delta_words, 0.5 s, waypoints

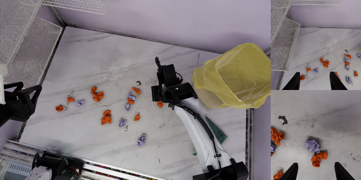R 123 678 172, -4 96 26, 99 0 13, 64. L -298 390 112, 15 62 77, 98 0 -18, 46. Camera 770, 0 97 26, 100 0 0

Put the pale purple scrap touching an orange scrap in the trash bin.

R left 4 down 10 away 1 tipnear 1 tipright 1 open 1 L left 4 up 9 away 1 tipaway 2 ccw 1 open 1
